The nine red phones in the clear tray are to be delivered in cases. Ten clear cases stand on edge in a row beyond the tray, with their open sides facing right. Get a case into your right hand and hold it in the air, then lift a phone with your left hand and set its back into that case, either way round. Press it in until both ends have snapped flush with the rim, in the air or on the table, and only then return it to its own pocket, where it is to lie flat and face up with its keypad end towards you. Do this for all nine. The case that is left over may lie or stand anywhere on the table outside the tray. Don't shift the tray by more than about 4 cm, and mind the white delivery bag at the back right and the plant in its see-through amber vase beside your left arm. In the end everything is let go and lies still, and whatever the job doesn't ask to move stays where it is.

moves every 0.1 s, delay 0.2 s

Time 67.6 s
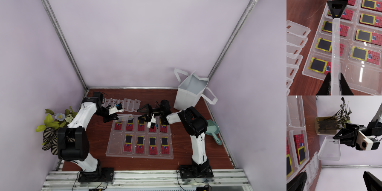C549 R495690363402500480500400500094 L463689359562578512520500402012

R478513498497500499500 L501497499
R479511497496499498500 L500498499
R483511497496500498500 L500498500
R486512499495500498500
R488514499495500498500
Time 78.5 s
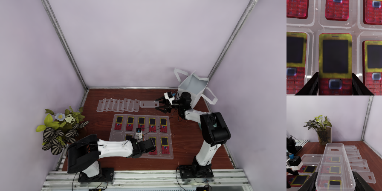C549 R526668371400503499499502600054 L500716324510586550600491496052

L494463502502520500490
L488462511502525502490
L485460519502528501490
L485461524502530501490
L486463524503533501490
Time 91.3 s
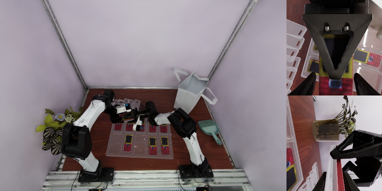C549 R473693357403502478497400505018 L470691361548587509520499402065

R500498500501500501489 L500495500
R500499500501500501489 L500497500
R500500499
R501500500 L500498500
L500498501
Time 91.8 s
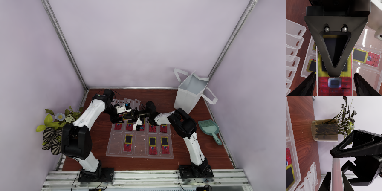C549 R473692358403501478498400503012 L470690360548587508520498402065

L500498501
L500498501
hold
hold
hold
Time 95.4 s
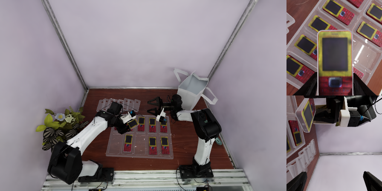C549 R514678372400500494500400502094 L480696346547586520550493414056

R527452503501504500500 L513505497502480499490
R521458502502503500500 L510502501503484499490
R511472500 L511503501503480498490
R503486498 L514505497503475498490
R502492498 L519508490503472498490
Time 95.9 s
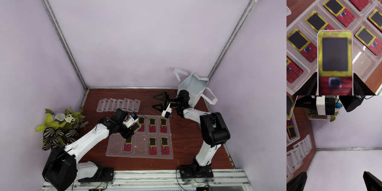C549 R522667374400500500500400502094 L485699341544586526564491424056

R501490498 L520507490503468497490
R501489498 L519507494503465496490
R501488498503499501500 L518506496504463496490
R501489498504499501500 L518507496504462496490
R500491498503500501500 L517510495503462497490
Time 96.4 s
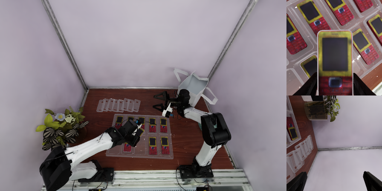C549 R522666374400501499499400505094 L493703330537586534581488442056

R500495499 L513515499503462497490
R500497500 L510513505505464496490
L507505511507470495490
L506503515507478497490
L505502516507485499490
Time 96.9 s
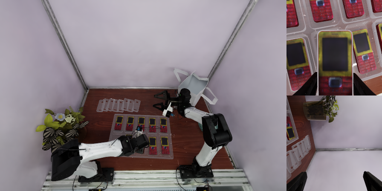C549 R522664373400500499500400502094 L499711321523588542596487475056

L505504515506489501490
L504504513506492502490
L505503512506494503490
L505503511506495503490
L505504511506496503490
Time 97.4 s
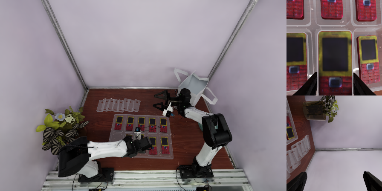C549 R522663373400500499500400502094 L499715322516588545599487489056

L503504511505496503490
L503501511506497503490
R500502500 L503498511506497503490
L503496511506497502490
L503496511506498502490
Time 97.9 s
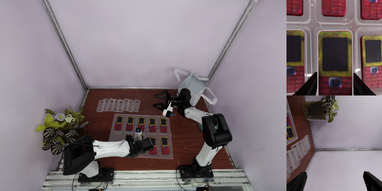C549 R522663373400500499500400502094 L499718322513588545599489492056

L502497510506498502490
L501497510506498503490
L501497509505498502490
L501497506504499501490
L500498503
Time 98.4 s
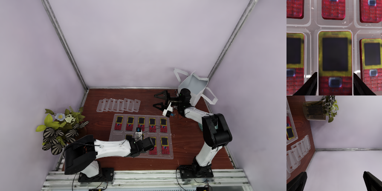C549 R522663373400500499500400502094 L500718324512587547599490493056

hold
hold
hold
hold
L500508499499500503490
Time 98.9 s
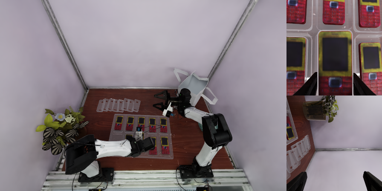C549 R522663373400500499500400502094 L500717325511586550599491493056

L500515498498500506490
L500521498497500508490
L500521499497500508490
L499515500498500505490
L499510500498500504490
L499507500
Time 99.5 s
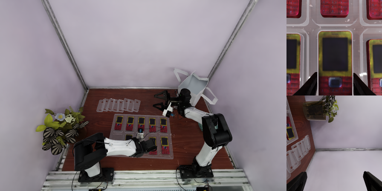C549 R522664373400500499500400502094 L500723325504588547600499493056

L499507500499500503490
L498506500499500503514
L498503500499500502505
L497502499
L497503499
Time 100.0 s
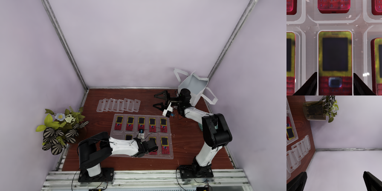C549 R522664373400500499500400502094 L501726325502588547600502493059

L497503498
L496503498
L496503498
L497502498
L497502498
L497482498501500494500
L496462498504500486500
L496443498506500481500
L498433498508500479500
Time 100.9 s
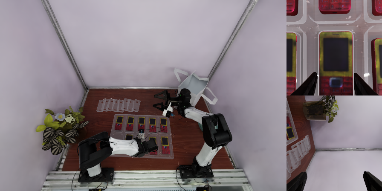C549 R522664373400500499500400502094 L501724325503588548600500493061

L498436501506500488500
L494443503505499497500
L494457518504499503467
L492470531505499504467
L489484531504500504483
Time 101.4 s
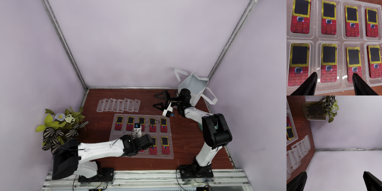C549 R522664373400500499500400502094 L502700326520581555598481492053

L491493536504501505500
L498496538504503504500
L503495544504503502500
L507493532504504499500
L509491533505504498500
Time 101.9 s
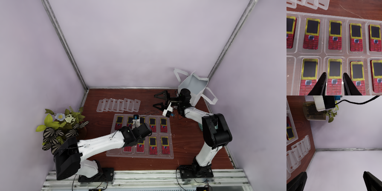C549 R522664373400500499500400502094 L497696339512580558599488496028

L509490537505504497500
L508491548506503498500
L508491536505503497500
L509491535506504497500
L509490538506504497500
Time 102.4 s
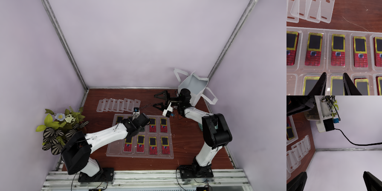C549 R522664373400500499500400502094 L496697353509579560600491497028

L508490549506503498500
L508490538506503497500
L509490537506504497500
L508490538506504498500
L507489549507503498500
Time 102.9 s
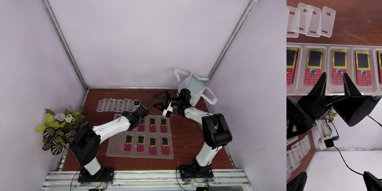C549 R522664373400500499500400502094 L495698366508578563600493496028

L506490538506502497500
L506490537506503498500
L507489540506503498500
L507489550507503498500
L505490538506502498500
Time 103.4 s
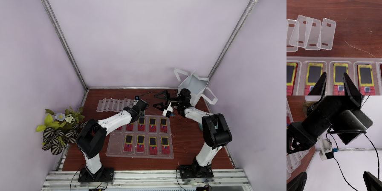C549 R522664373400500499500400502094 L495698379507576565600495495028

L504493537506503498500
L505494536506503499500
L505495541507503498500
L504495534506502498500
L505499521505503498500
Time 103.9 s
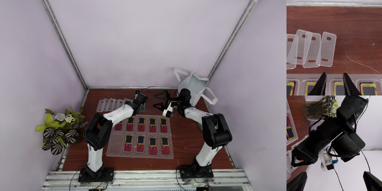C549 R522664373400500499500400502094 L495699393506574567600496496028

L506501513504503498500
L506504510504503498500
L505506509503502499500
L504508507502502499500
L503509506
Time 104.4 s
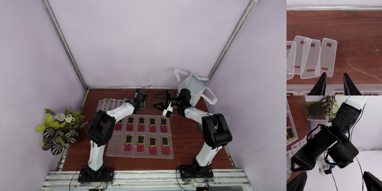C549 R522664373400500499500400502094 L495701399505573568600497495028

L503508505
L503508505
L502509504502501499500
L502506505
L502503504
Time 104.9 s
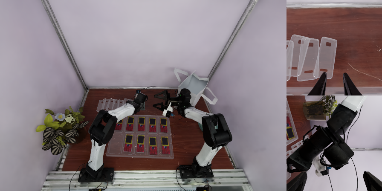C549 R522664373400500499500400502094 L495705399505573568600498495028

L502500504
L502500504
L502500504
L502500504
L502500503
L501500503
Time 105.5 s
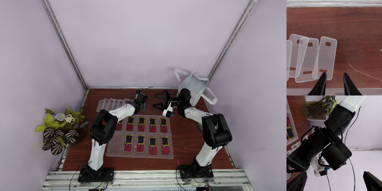C549 R522664373400500499500400502094 L496706400505573568600498495028

hold
hold
hold
hold
hold
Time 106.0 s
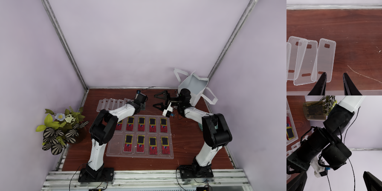C549 R522664373400500499500400502094 L496706401506572570600497494028

L494504507496502507540
L489507515492505514540
L487508520490506518522
L486505518490506518500
L486503510491506517500
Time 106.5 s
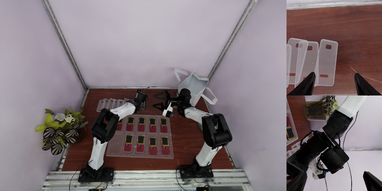C549 R522664373400500499500400502094 L495708404503574567600503492068

L489502501493504513500
L490504498494502511500
L492505497495501509500
L494505500496501507500
L494504501496500506500
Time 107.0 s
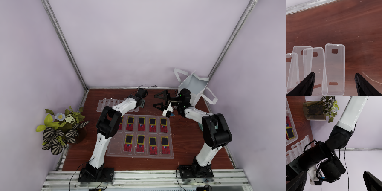C549 R522664373400500499500400502094 L492710409496580560597516484068

L494503502497500506500
L494502503498500506500
L494500501498499505500
L495498501499499504500
L496495501500499503500
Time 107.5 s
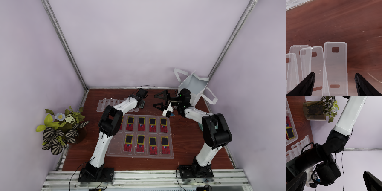C549 R522664373400500499500400502094 L491714409493582556596520482068

L496493501
L496493501
L496493501
L497494501
L498495501
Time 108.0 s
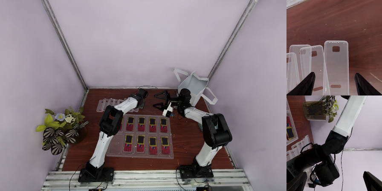C549 R522664373400500499500400502094 L490715409492583555596522481068

L498497500
L499499500
hold
hold
hold
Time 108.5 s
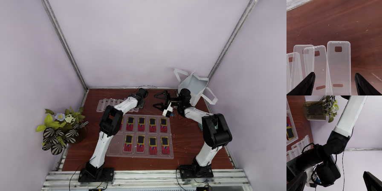C549 R522664373400500499500400502094 L489714409490583555596524482068

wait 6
L501506499499500500500
L501512499498500501500
L501512499
L501516498497500501500
L501518497496500502500
L501518497496500502500
L500517497497500502500
L500514496497500501500
L500514496497500501500
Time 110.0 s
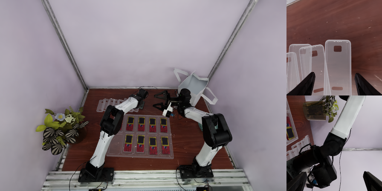C549 R522664373400500499500400502094 L489717409489584554595524482068

L500516496497500502500
L499518495496500502500
L500516496497500502500
L500512496
L500509497
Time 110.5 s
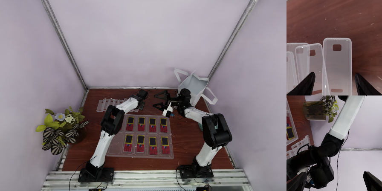C549 R522664373400500499500400502094 L489720409488584552595525481068

L500509497
L500509497
L500509497
L500508497
L500507497
L501504498
L501502498
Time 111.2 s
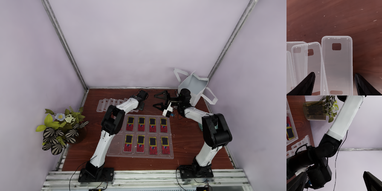C549 R522664373400500499500400502094 L489722408488585551595525481068

L500502498
L500502498
L500501498
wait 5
L500499501500500499482
L500499501500500499482
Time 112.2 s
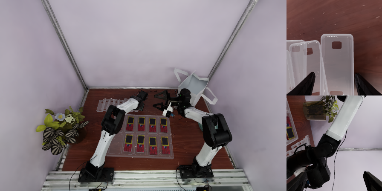C549 R522664373400500499500400502094 L489723408487585551595526481068

L500499500500500499490
hold
hold
hold
L502484501503500498500
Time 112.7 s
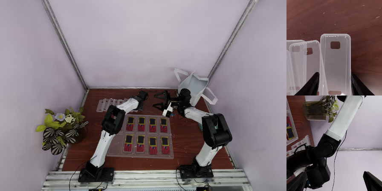C549 R522664373400500499500400502094 L489723408487585551595526481053

L503469502505500496500
L503455503508500495500
L503455504508500495500
R497504500494499500500 L503445505510500494500
R495508500488499500500 L503441504511500493500
R494510500485499500500 L502443503511500493500
R491511499481498500500 L499447495508507493500
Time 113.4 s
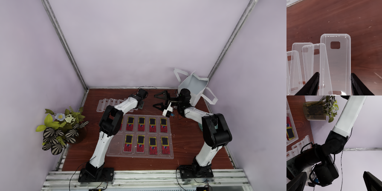C549 R522664373400500499500400504094 L489714408489583555596524483052

R488512497478498500500 L496453488505514494500
R486514496475498500500 L493463478502522495500
R487515496473498499500 L489467476501525495500
R487514496472498499500 L489471474500528495500
R487513496472498499500 L492472474501529495500
